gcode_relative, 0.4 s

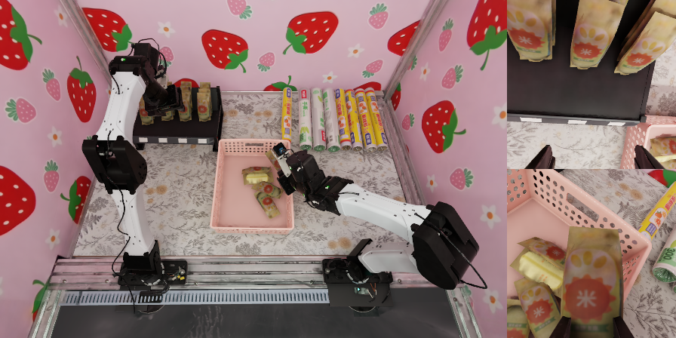R 288 -98 130, 73 30 -62, 53 -82 22, 31. L 470 264 208, 31 -17 -94, 10 -97 21, 63. Camera -167 -3 889, 51 1 -86, -1 -100 -1

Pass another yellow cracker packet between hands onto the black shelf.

T1 G91 G1 X16.6 Y42.3 Z7.6 A-1.0 B-5.9 C0.4 S29.2
T2 G91 G1 X-17.6 Y-39.2 Z4.9 A-4.3 B4.5 C2.2 S63.7
